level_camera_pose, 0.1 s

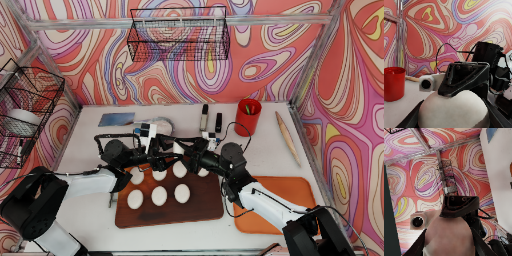R -65 586 399, -89 -4 45, -14 97 -19, 53. L -65 587 395, 98 -17 10, 6 -20 -98, 68. Camera 854, -3 78 63, 100 4 0
R484647350411496545486597481053 L484647349598483510506480402068

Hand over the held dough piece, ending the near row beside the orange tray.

R485647350411497546487597481019 L483647349598483511507481402027
